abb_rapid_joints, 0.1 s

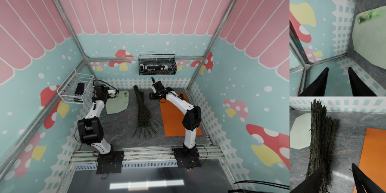R joints 29 113 106 -49 -1 18, 446 -60 193, 48 29 -83, 23 -95 -19, 65. L joints 7 95 75 -7 3 91, 508 366 243, 89 7 -45, -45 -5 -89, 48. Camera -126 55 884, 65 -4 -76, -5 -100 2
T_ROB_R: MoveAbsJ [28.9,112.6,106.0,-48.8,-1.3,17.9], vmax, fine, tool0;
T_ROB_R: g_MoveTo 65.0;
T_ROB_L: MoveAbsJ [7.5,95.3,75.3,-6.9,3.4,91.4], vmax, fine, tool0;
T_ROB_L: g_MoveTo 47.9;

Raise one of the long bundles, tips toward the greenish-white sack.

T_ROB_R: MoveAbsJ [32.4,115.7,111.4,-48.9,1.6,20.4], vmax, fine, tool0;
T_ROB_R: g_MoveTo 65.9;
T_ROB_L: MoveAbsJ [8.3,97.4,80.8,-11.5,4.8,98.1], vmax, fine, tool0;
T_ROB_L: g_MoveTo 42.2;
